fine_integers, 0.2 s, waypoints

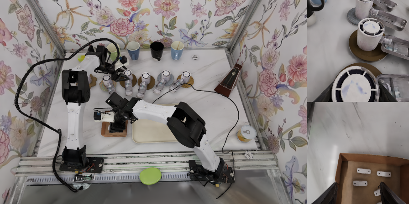R 188 188 55, -10 56 -82, 99 15 -1, 63. L 518 158 51, 12 -80 -58, -98 -18 5, 56. Camera -137 -41 878, 50 3 -87, 7 -100 0
18800,18805,5542,-17136,-19932,-5153,6349,51848,15761,5064,18255,-14800,8853,5587

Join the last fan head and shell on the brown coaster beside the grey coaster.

18748,18880,5602,-17087,-19972,-5205,6370,51963,15713,5040,18258,-14778,8862,5305
